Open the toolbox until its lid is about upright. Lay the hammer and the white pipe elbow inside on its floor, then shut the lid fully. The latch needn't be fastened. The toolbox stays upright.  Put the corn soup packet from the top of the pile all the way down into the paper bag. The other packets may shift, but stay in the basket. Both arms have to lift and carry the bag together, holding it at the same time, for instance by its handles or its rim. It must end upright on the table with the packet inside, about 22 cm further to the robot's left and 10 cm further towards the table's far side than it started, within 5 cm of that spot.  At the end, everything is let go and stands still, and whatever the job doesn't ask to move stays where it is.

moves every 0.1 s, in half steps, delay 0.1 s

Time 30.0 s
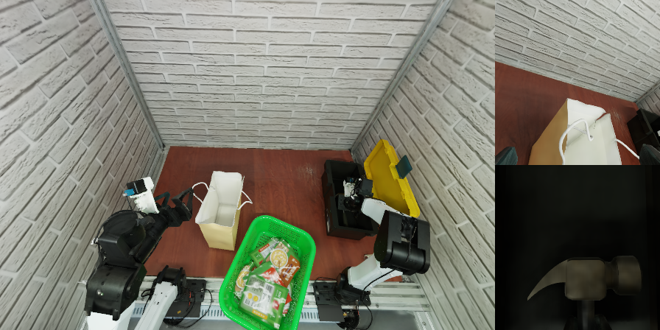C552 R617716368509587549599497487011 L452626327526521594587453486088

R494534480490502504490
R496520486494502504490
R498508494
hold
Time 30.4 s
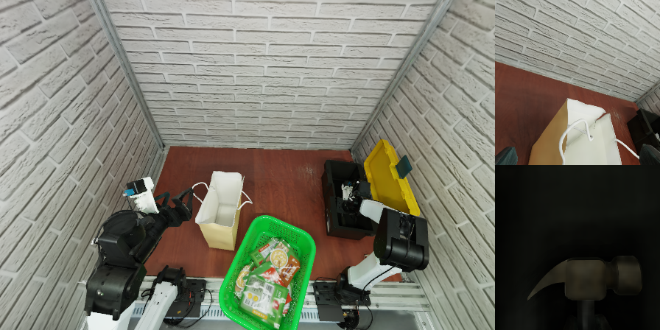C552 R616721365508589545599498486011 L452626327526521594587453486088

hold
hold
R500500500500500500514
R500500500500500500513
R500500500500500500512
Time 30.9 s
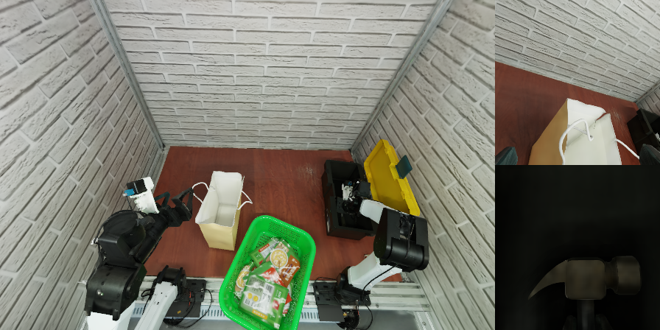C552 R616720365508589546599498486017 L452626327526521594587453486088

R498502494
R496504492
R496504492
R492468478488500504500
R488432464480500506500
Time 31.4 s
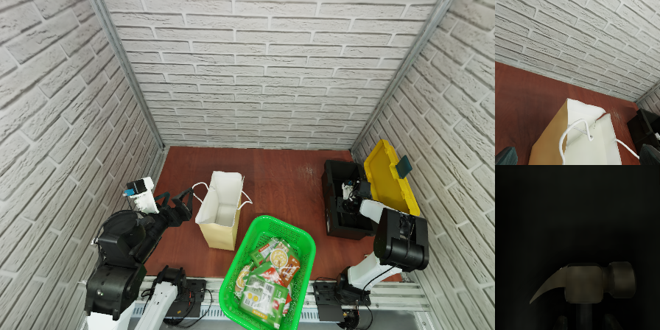C552 R616720366508589546599498486023 L452626327526521594587453486088

R488380468484500504500
R490342480492500502500
R488334478492500502500
R484340472488500502500
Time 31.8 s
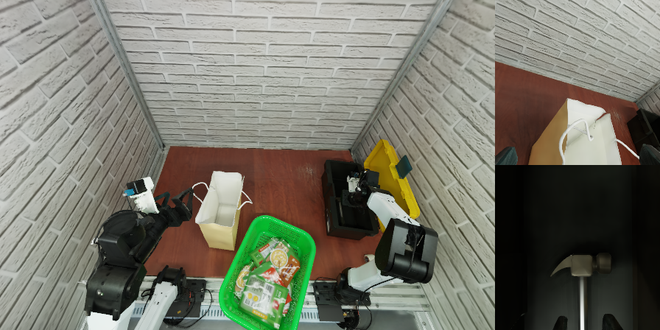C552 R616701366508589544599499486023 L452626327526521594587453486088

R472356448488496504540
R461366426488490502540
R451392384492484504540
R443410359496478504526
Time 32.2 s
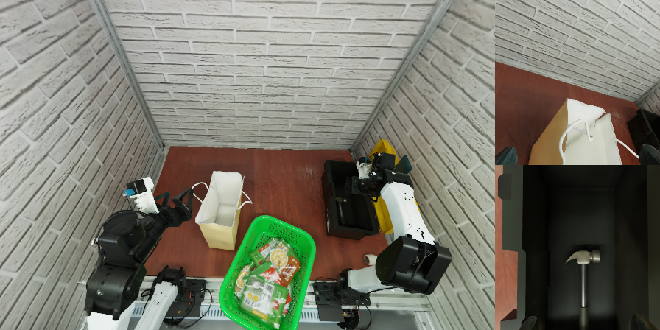C552 R613676363507589546599499487067 L452626327526521594587453486088

R445434334498474506516
R450454324498470508500
R464486324500470508500
R468506330502468508500
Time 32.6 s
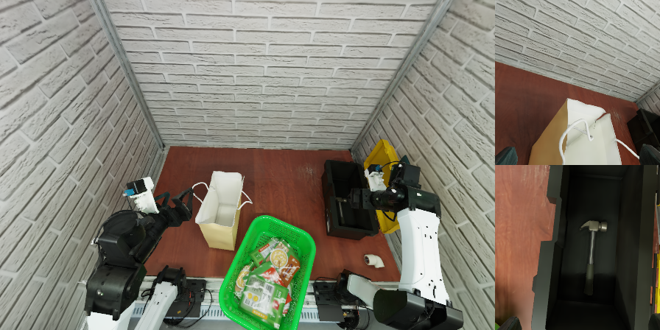C552 R607661340502586552600500497088 L452626327526521594587453486088

R481528358504472504500
R487538386508472502500
R501556418510474498500
R513566438514476496500
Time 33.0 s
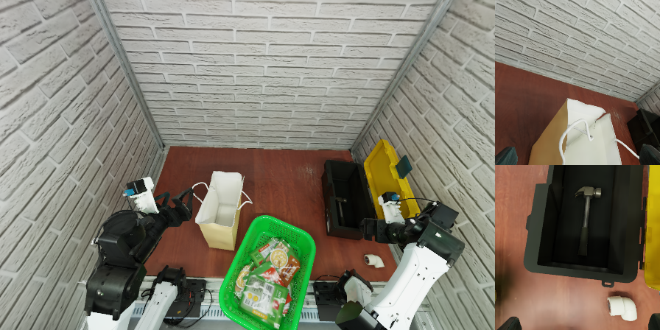C552 R610664316502583555600499497088 L452626327526521594587453486088

R532580452518476490500
R548588456522478484500
R574602459524478476500
R600612463524480466500
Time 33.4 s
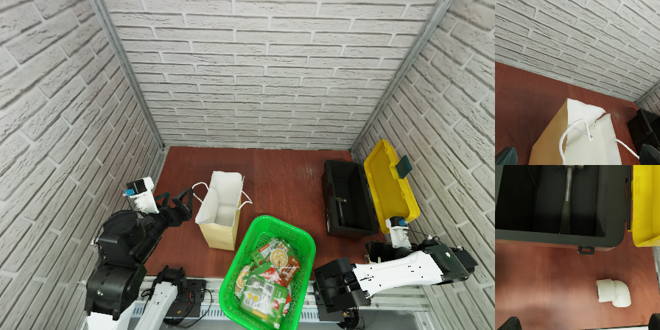C552 R619680305505581558600499494088 L452626327526521594587453486088

R584620469526488484500
R562624471524498504500
R534580486520500504500
R518534498512498496500
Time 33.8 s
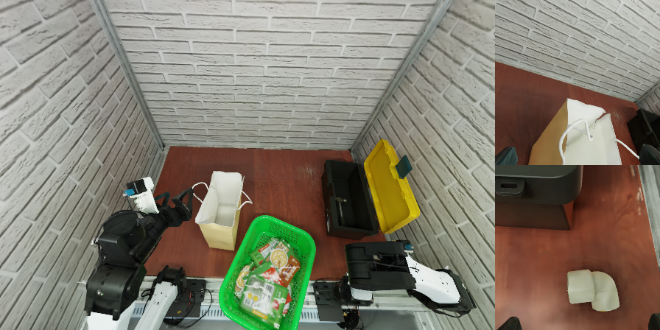C552 R630702298501575566600504494088 L452626327526521594587453486088

R508496506510496488500
R500490508508498494500
R492490508508498498500
R490490508508500502500
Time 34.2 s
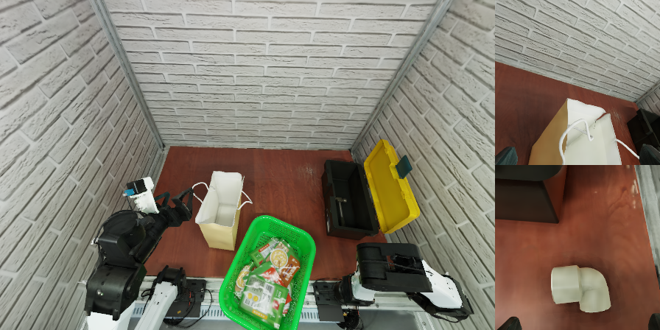C552 R633705297504574567600499495088 L452626327526521594587453486088

R490492506506500504500
R488494506506500506500
R488496504504500506500
R492498502
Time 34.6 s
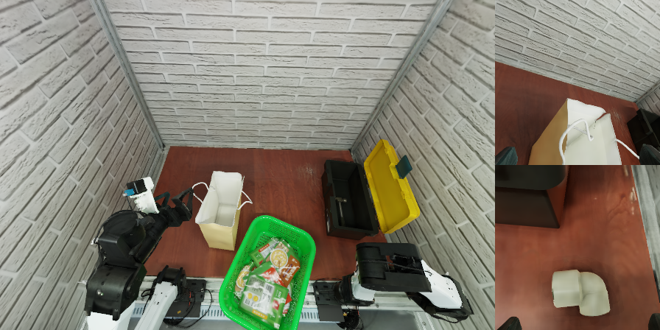C552 R632704298504572569600499495088 L452626327526521594587453486088

R494500500
hold
hold
hold
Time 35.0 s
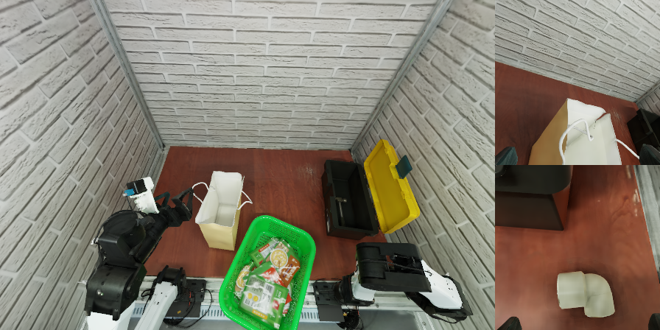C552 R632703298503572570600500495088 L452626327526521594587453486088

hold
R508556516494494498500
R514610534488488498500
R514614536490488498500
R528586524490496492500
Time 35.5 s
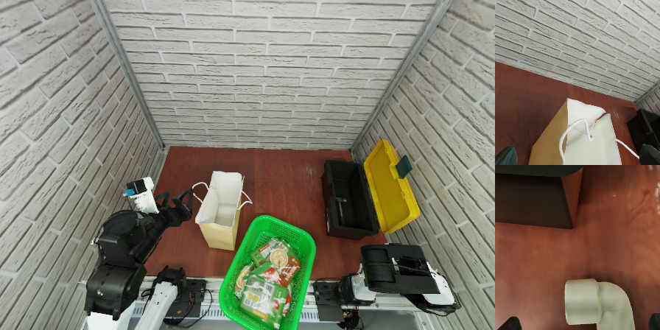C552 R629712302496572570600505501088 L452626327526521594587453486088

R540546508492504484500
R532530504492502488500
R524520500494502490485
R518514498494500494485
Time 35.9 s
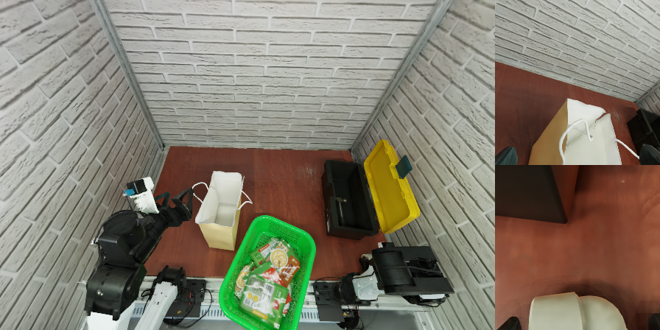C552 R631720305497573569600502501085 L452626327526521594587453486088

R512512498494500496492
R510510498494500498500
R508508498494500498500
R508508498494500496500
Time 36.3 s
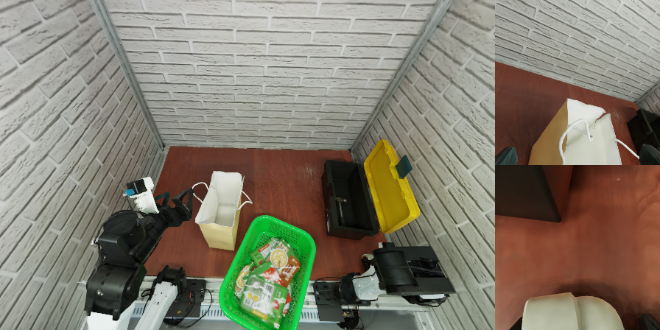C552 R632720305498573568600502501074 L452626327526521594587453486088

R508508498494500496460
R506506498496500498460
R504504498498500498460
R502504498498500498460
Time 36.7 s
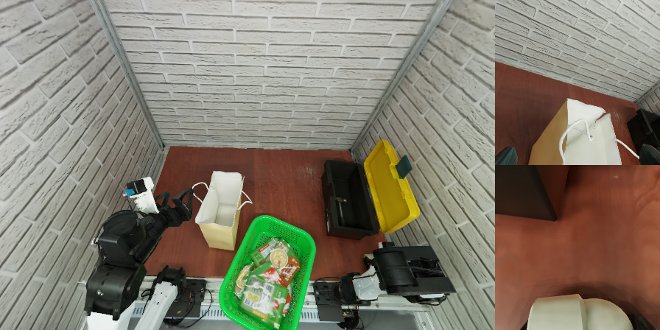C552 R633721305499574567600501501061 L452626327526521594587453486088

R502504498498498498460
R498462486498498500490
R496420476498496502490
R482370482500498498490
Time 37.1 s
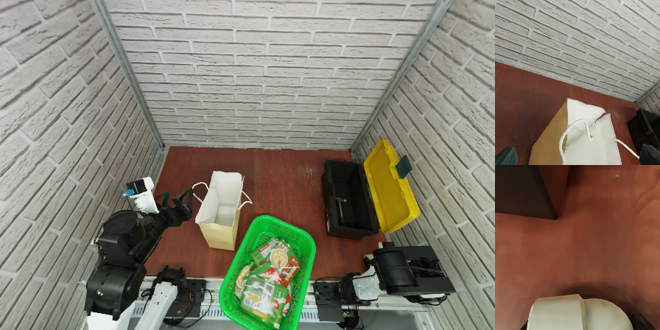C552 R633720304498575566600501501061 L452626327526521594587453486088

R464338496504502496490
R414346523504500496490
R380366541502500500490
R387390563502500506490
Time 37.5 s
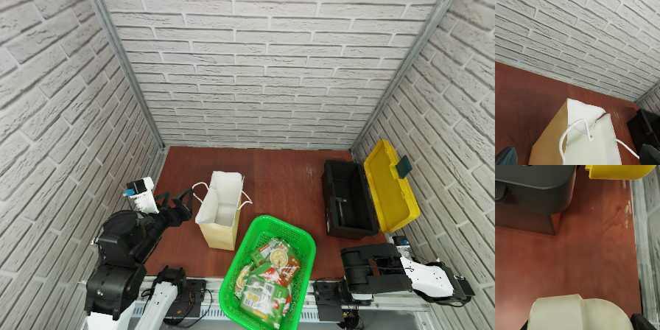C552 R631698303509576564599487502061 L452626327526521594587453486088

R411400573504502510490
R445414581506510516490
R467426584506518518490
R485434606506524514490
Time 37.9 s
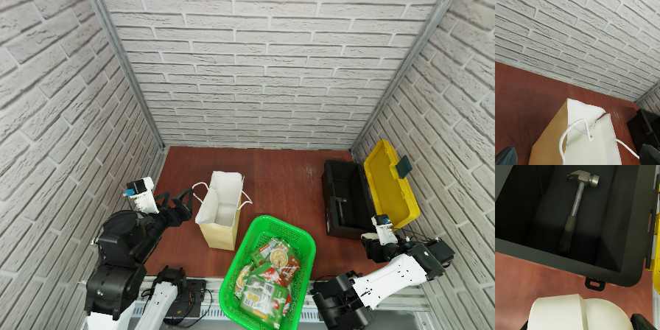C552 R615684316502577564598487512061 L452626327526521594587453486088

R499434628510528510490
R515440656512532508490
R532446674516538506490
R544450686518540502490
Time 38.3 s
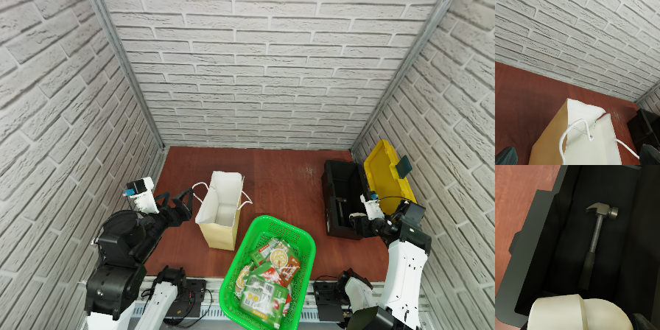C552 R609680334496580560599496512061 L452626327526521594587453486088

R550450692522538498490
R554444694528536496490
R554444696530534496490
R550458688526530498490
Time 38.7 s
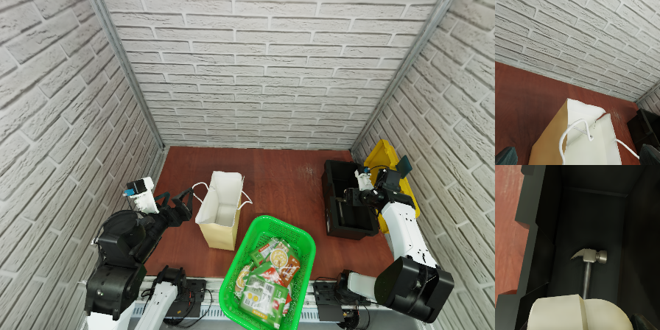C552 R613682362502582558600498498061 L452626327526521594587453486088

R544470684522524498490
R531466628522516498490
R521460574520510496490
R512450530520506496490
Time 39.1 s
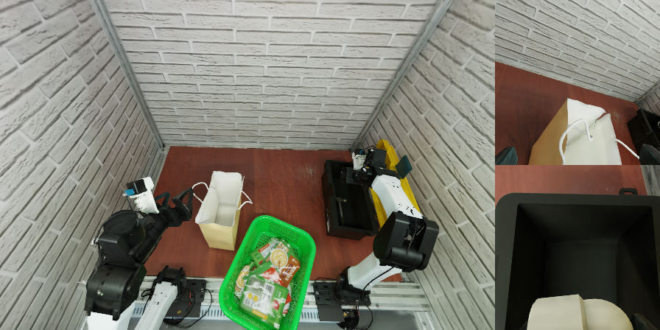C552 R618685385508581558599499488061 L452626327526521594587453486088

R510446524520504496490
R508446524520502496490
R506446524520500496490
R504450522518500496490
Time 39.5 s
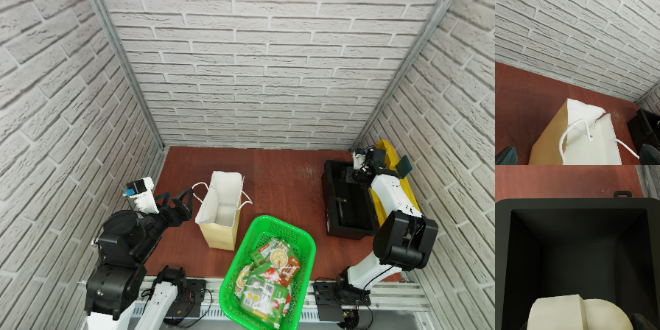C552 R619684386510580559599499485061 L452626327526521594587453486088

R504458516514500498490
R502472506508500498490
R500484500
R498496498
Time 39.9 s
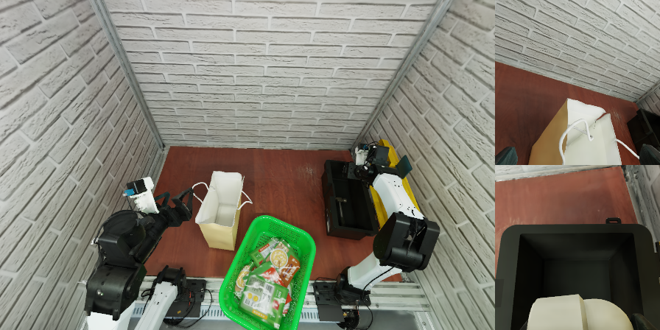C552 R620679388511575565599498485061 L452626327526521594587453486088

R498504498
R498506498
R498504498
R498504498
R498504498
R498504498
R498504498
R500504498
R500504498
R500504498
R500548500
R500590504502500500490
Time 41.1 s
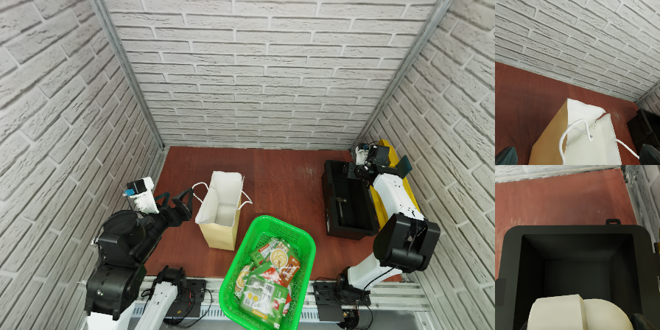C552 R619678388511575565599498485061 L452626327526521594587453486088

R500620502
R500624502
R502608512
R504604518508500498490
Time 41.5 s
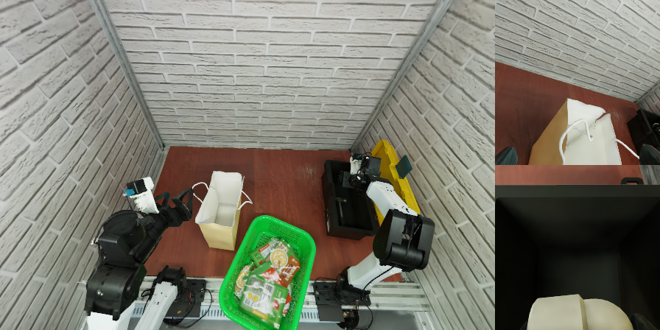C552 R619694386511577563599498485061 L452626327526521594587453486088

R502606514506500500490
R502608512
R502594510
R502578508
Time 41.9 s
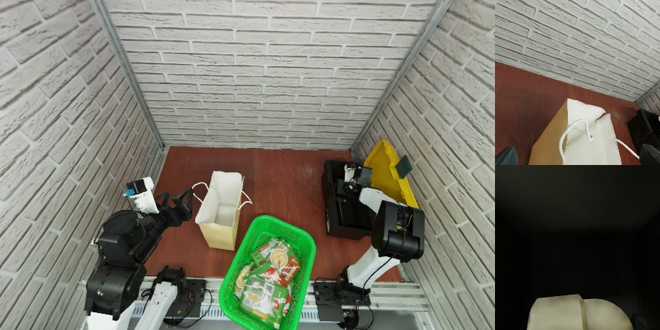C552 R619709387511576563599498485061 L452626327526521594587453486088

R500556506
R500544506
R498534502
R498532498
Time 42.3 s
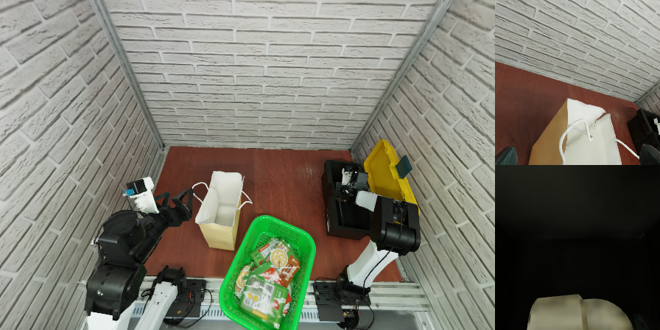C552 R620715389512575566599498485061 L452626327526521594587453486088

R496532492
R496534490494500502490
R496536488494500502490
R494536488494500502490
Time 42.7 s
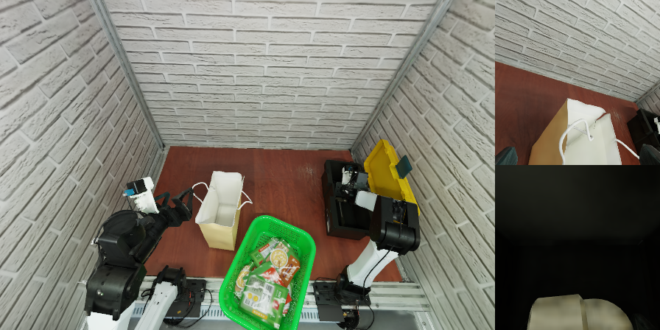C552 R620714390512573567599498485061 L452626327526521594587453486088

R496532486494500502490
R496518492
R500504500
R500496502
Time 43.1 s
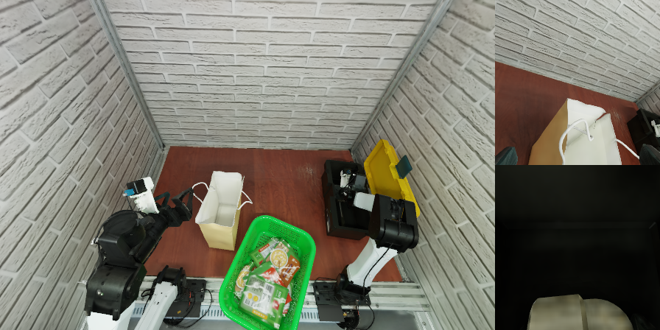C552 R619719388511576564599498485061 L452626327526521594587453486088

hold
hold
hold
R500500500500500500514
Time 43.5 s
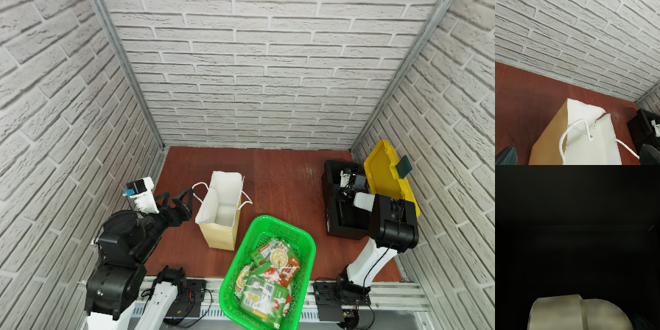C552 R619719388512575565599498485061 L452626327526521594587453486088

R500500500500500500509
R500500500500500500507
hold
R500502496
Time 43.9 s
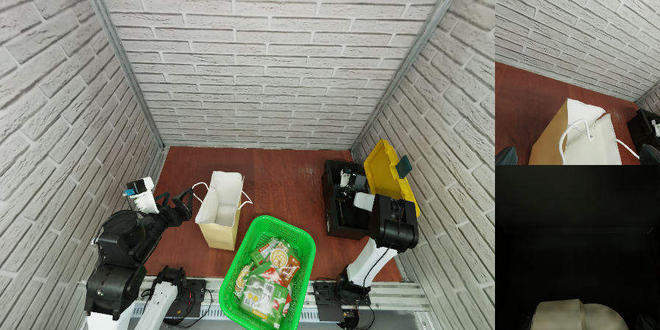C552 R619718388512575565599498485070 L452626327526521594587453486088

R500502496
R500502496
R496470486490500502500
R494438474484500504500
R492386478486500504500
R494340488
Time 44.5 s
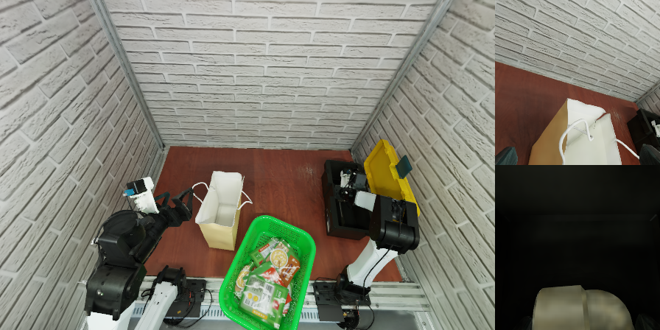C552 R619716386510579561599499485069 L452626327526521594587453486088

R494324492
R490332484492500500500
R480348466488498500519
R472356450486496498519
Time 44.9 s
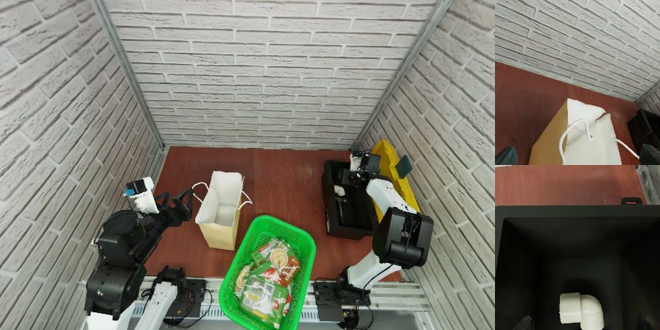C552 R618687389511576565599499485073 L452626327526521594587453486088

R467362420486492496510
R467362402488490496500
R477368382490488494500
R483374372492484494500
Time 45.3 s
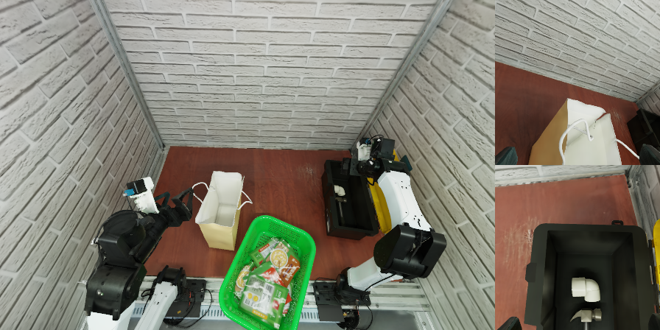C552 R614664382509576564599497489087 L452626327526521594587453486088

R503390362496484494500
R517402356500482496500
R537424352504484496500
R541434358510482494500
